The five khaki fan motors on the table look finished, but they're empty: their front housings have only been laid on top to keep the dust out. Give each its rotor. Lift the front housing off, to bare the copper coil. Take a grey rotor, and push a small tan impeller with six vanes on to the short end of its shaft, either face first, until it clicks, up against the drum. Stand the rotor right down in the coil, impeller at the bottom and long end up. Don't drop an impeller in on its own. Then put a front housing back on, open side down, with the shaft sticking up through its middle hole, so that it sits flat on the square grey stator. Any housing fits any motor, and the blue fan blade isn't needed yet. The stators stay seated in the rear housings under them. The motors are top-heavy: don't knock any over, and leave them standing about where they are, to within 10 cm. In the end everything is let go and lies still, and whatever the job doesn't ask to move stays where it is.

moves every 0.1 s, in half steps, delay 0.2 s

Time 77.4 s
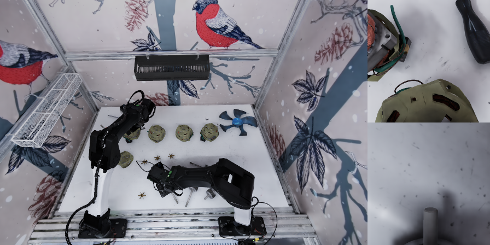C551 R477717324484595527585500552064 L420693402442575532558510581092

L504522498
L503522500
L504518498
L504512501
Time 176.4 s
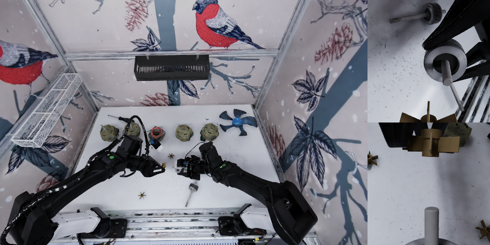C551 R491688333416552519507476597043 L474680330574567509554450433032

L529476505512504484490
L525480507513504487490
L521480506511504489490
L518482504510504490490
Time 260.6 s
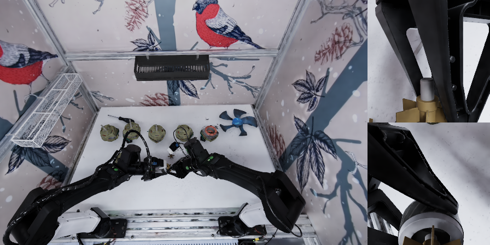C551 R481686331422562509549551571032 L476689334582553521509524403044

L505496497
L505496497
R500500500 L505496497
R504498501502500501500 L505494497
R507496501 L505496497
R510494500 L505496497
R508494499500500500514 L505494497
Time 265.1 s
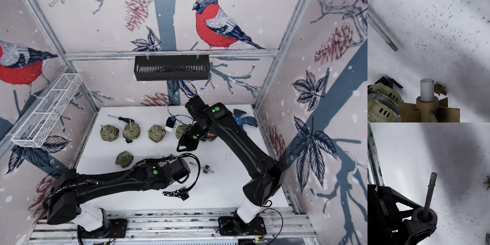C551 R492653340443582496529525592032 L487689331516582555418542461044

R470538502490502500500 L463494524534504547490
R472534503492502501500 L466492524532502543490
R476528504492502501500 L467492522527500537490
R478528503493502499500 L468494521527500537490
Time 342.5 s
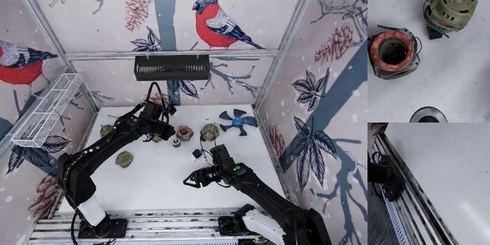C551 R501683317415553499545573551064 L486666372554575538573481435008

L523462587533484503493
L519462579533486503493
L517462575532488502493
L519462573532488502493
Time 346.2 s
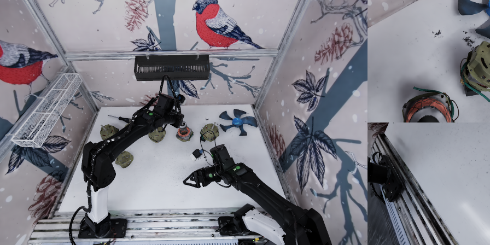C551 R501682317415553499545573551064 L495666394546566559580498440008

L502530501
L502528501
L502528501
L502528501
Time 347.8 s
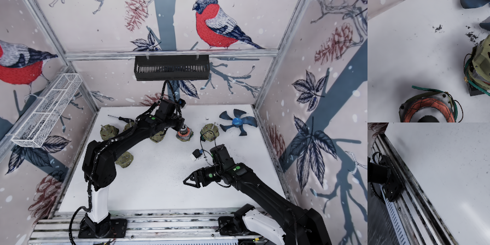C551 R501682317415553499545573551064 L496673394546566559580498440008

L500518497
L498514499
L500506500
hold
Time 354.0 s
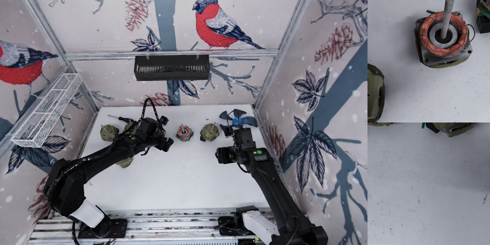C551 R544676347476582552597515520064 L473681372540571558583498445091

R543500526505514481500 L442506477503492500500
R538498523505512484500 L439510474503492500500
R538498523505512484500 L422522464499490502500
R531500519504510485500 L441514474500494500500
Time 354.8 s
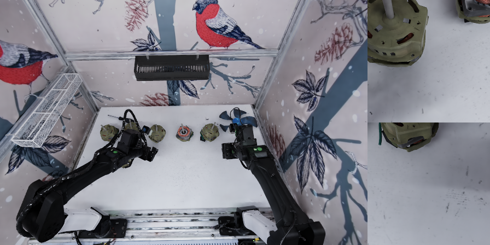C551 R552676352492582557599502510064 L452687363533572561589498454091

R512504507501504496500 L447518476499500502500
R511504506 L440526473496502502500
R508504503 L421532468495498503500
R504504501 L442522477
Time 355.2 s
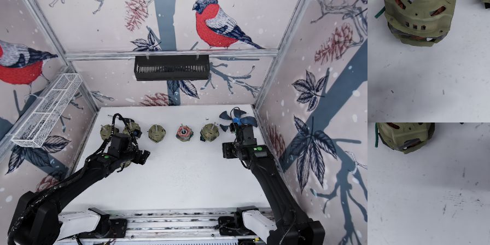C551 R553676353494581558600501509064 L442690360529573562591499458091

L449522478
L443528475496504502500
L424534473495500503500
L447524476
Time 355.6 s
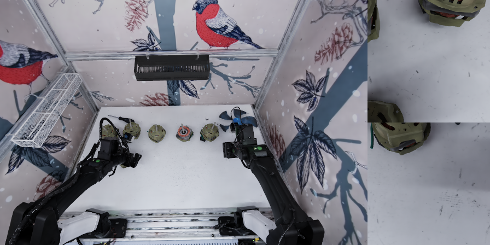C551 R554676353495581558600500508064 L431693358526573563593499462091

L458520479496506502500
L462520480497508500500
L459522478494506501500
L463522479494506501500
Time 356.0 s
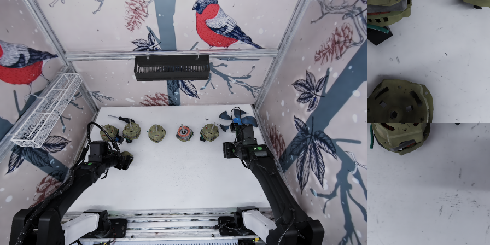C551 R554676353495581558600500508064 L420696356522574563594501466092

L475520480496508499500
L485520480496508499500
L490520480494508498500
L494518482494508498500
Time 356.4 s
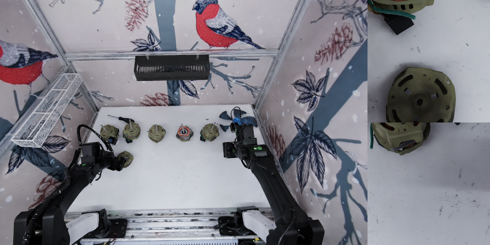C551 R554676353495581558600500508064 L412697355520574564595502468092

L491518483494506498500
L491520483494504498500
L491522483492504497500
L494522482492504497500
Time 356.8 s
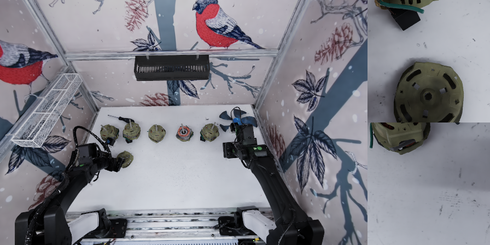C551 R554676353495581558600500508064 L409698355520574564595502467092

L497520485492506497500
L504516485492506497500
L507516485492506497500
L507514485494506498500
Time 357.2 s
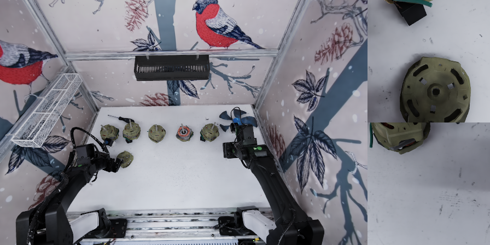C551 R554676353495581558600500508064 L407699355520575564595502468092

L507514485495504496500
L507514485494504495500
L506512487495504496500
L505508491
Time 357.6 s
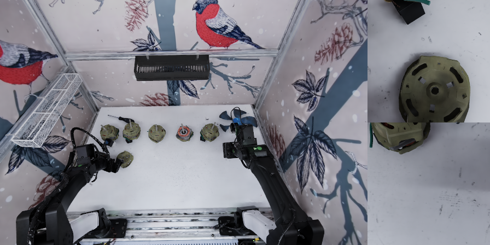C551 R554676353495581558600500508064 L408700354520575563594502467092

L502506494
L501504496
hold
hold
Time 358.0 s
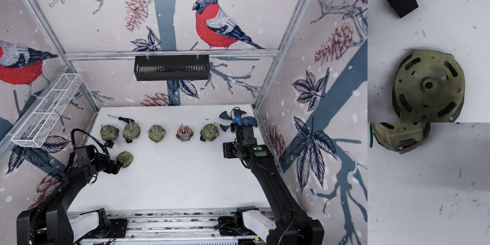C551 R554676353495581558600500508064 L408701353522576561594500465092

hold
L508510522
L517520539
L516516541
L511510547504496501500
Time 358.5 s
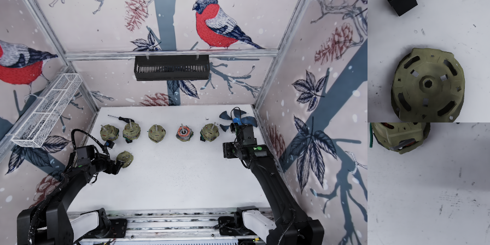C551 R554676353495581558600500508064 L409703353523577560594499465092

L503500554509492502500
L502504555509492502500
L502496555512494501500
L498490552515492504500
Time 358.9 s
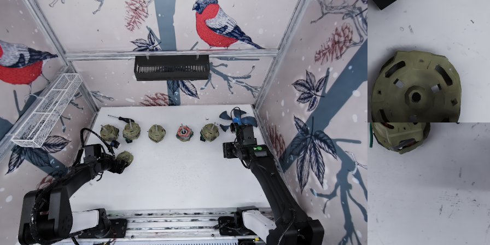C551 R554676353495581558600500508064 L412709356525579556593496463092

L495488545515492504500
L496490540513494503500
L494494533510494503500
L496500528509494502500
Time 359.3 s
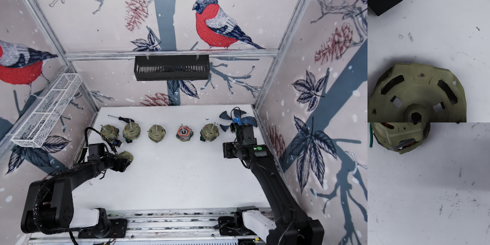C551 R554676353495581558600500508064 L413711359525578557593497464092

L496502525509494502500
L497500520508494503500
L496500515506496502500
L497498513505496504500
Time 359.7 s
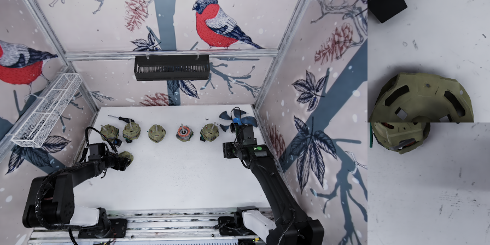C551 R554676353495581558600500508064 L413712361525577559593497464092

L496498512503496502500
L497498510503496502500
L497498510503496502500
L497496510
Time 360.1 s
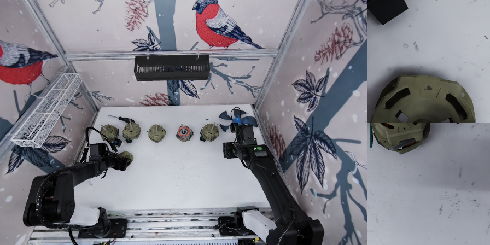C551 R554676353495581558600500508064 L413712362525577559593498464092

L498498506
L499498504
hold
hold
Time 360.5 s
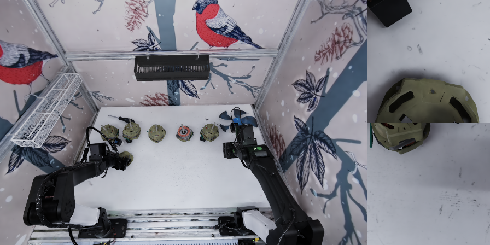C551 R554676353495581558600500508064 L412712363523576560594499465092

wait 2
L499504502
L499510502
L499516502
L498518499
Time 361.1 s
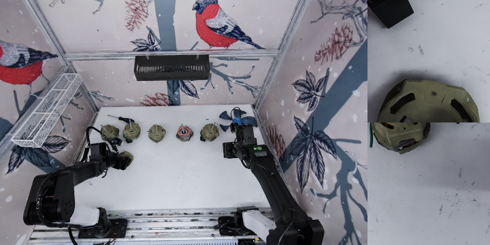C551 R554676353495581558600500508064 L412713363523576560594499466092

L498518499
L498516499
L498516499
L498510499
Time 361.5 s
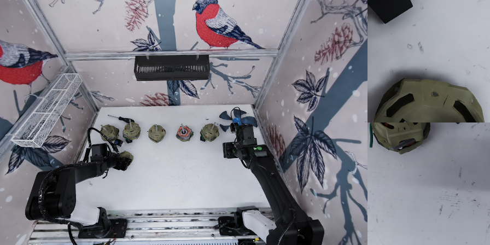C551 R554676353495581558600500508064 L412715363523577560594499466092

L500508497
hold
L500502497
L499504494
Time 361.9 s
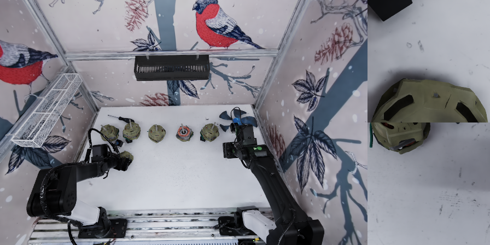C551 R554676353495581558600500508064 L412717364523576561594499466092

L499504494
L499504494
hold
hold
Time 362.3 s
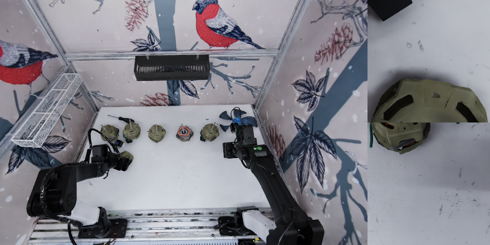C551 R554676353495581558600500508064 L412717363523576561594499466092

hold
hold
L501500498501500498477
L503500500501500498477
L502498501500500500488
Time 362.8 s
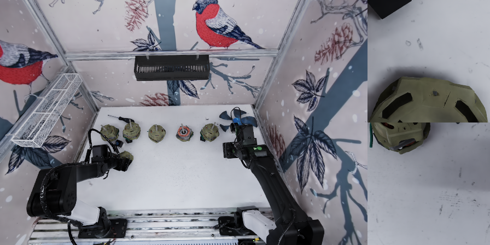C551 R554676353495581558600500508064 L412717363523576560594499466087

L500500500500500500490
L500500500500500500490
L500500500500500500490
L500492500
L500486500
L503470500
L503454500
L517432498503502500490
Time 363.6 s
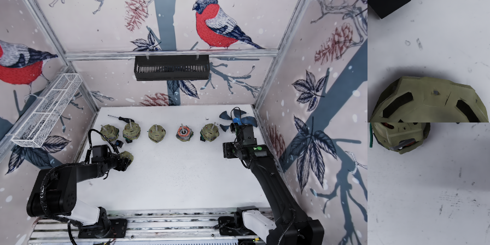C551 R554676353495581558600500508064 L412717363523576560594499466080

L528416500506504499490
L557412489507508498490
L576416478505510497490
L580428476502508497490
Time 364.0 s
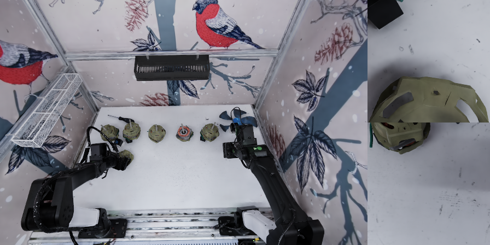C551 R554676353495581558600500508064 L416709361525576560593499463080

L575436483502504497490
L566438494504500498490
L565438505504500498490
L566432516507500498490
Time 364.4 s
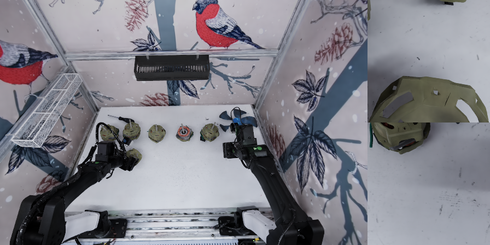C551 R554676353495581558600500508064 L430700356532575558589498454080

L565428524510500497490
L542448521507496498490
L541456525506496499490
L548456530503498500490
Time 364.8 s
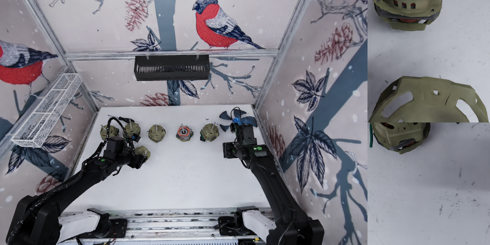C551 R554676353495581558600500508064 L443692357537573558586497449080

L564446538507500498490
L552448534510500497490
L551450535510498497490
L553452539507498498490
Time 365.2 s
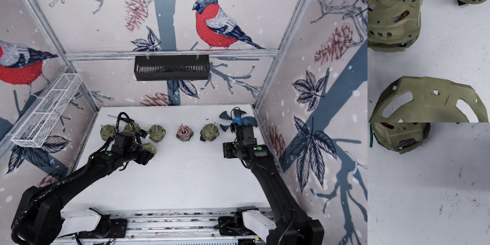C551 R554676353495581558600500508064 L452688359539573556584497446080

L566446549510500497490
L551450538510500497490
L550452540510498497490
L555454543507498498490
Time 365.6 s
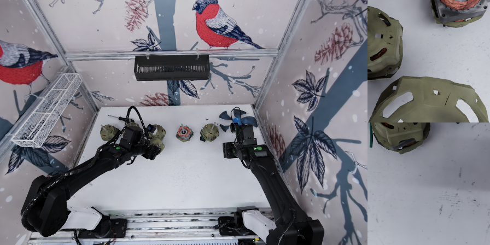C551 R554676353495581558600500508064 L461684364541572556583497444080

L566450549508500496490
L553456539508500496490
L542458533507498498490
L535462530507498498490
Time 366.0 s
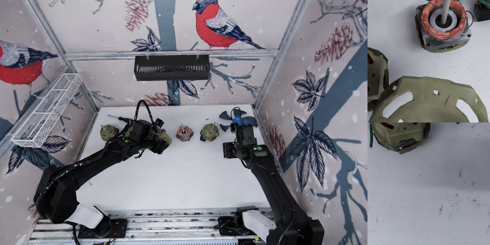C551 R554676353495581558600500508064 L471680369543571556581497441080

L536464531507498498490
L533466526507498498490
L527468524506498499490
L521470522506496499490
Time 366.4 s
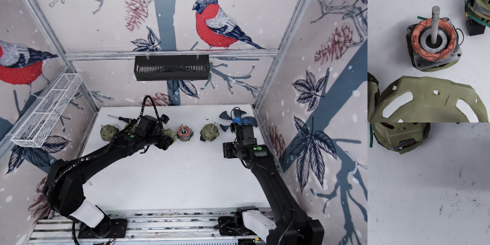C551 R554676353495581558600500508064 L476678373545570555580496440080

L519470520507496498490
L518472519507496498490
L518472519507498498490
L519470520507498498490
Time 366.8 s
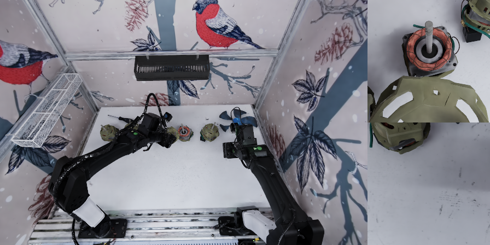C551 R554676353495581558600500508064 L479676374545570555579496439080

L518468519507498498490
L514470514507498498490
L510474513507496498490
L507476511506496499490
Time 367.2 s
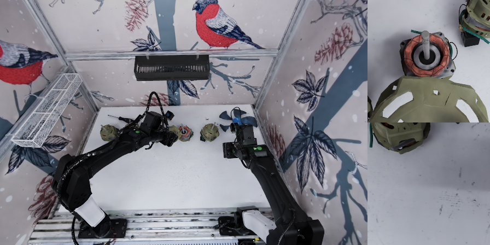C551 R554676353495581558600500508064 L482675376546570555579496439080

L506476512506496499490
L506476512507496498490
L506476512507496498490
L504480511507496498490
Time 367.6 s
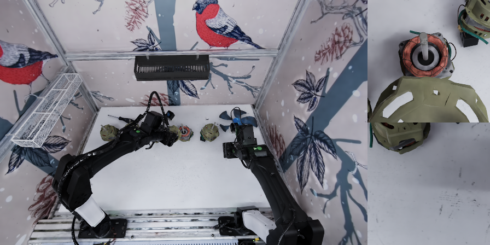C551 R554676353495581558600500508064 L482675376545570555579497439080

L504484508504498498490
L502492504
L500496503
hold
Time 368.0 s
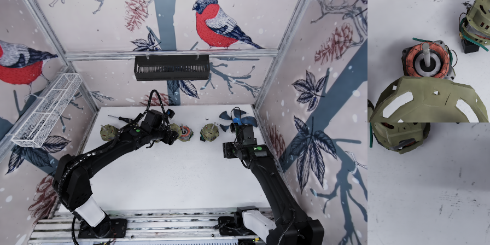C551 R554676353495581558600500508064 L482673377545569557580498440080

hold
L516500525
L529500551
L544502567502500501490
L541508561
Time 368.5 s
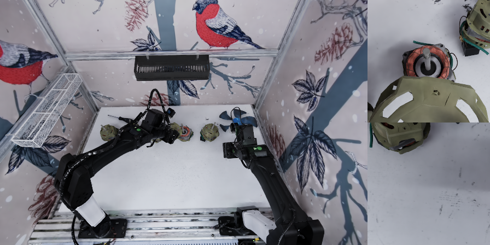C551 R554676353495581558600500508064 L484672379545568558580498440080

L534512547
L522520533
L515524522
L510530516
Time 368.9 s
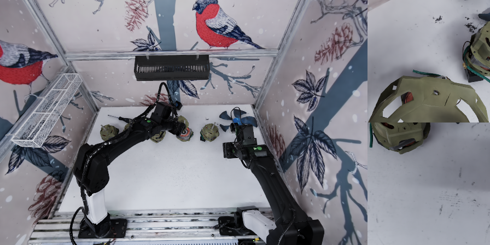C551 R554676353495581558600500508064 L492672390546567559580498440080

L509526515
L507522511
L505516509
L504514508
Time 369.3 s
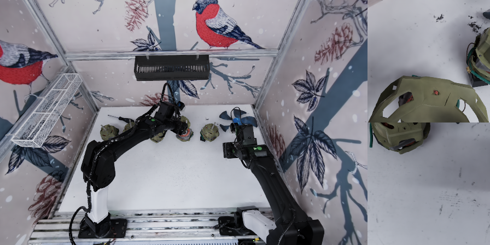C551 R554676353495581558600500508064 L494677393545569557580498440080

L505510509
L505512507
L503516505
L502512504
